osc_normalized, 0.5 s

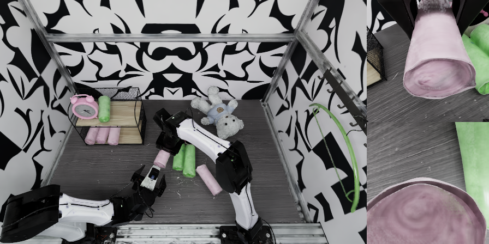R 322 17 117, 8 23 -97, -34 -91 -25, 38. L 223 68 108, 93 -23 -27, -31 -90 -31, 86. Camera -127 -44 899, 62 -2 -79, -1 -100 2

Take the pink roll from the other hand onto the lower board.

[0.000, 0.000, 0.000, 0.000, 0.000, 0.000, 1.00, 0.257, -0.106, 0.018, 0.001, -0.002, -0.002, -0.91]
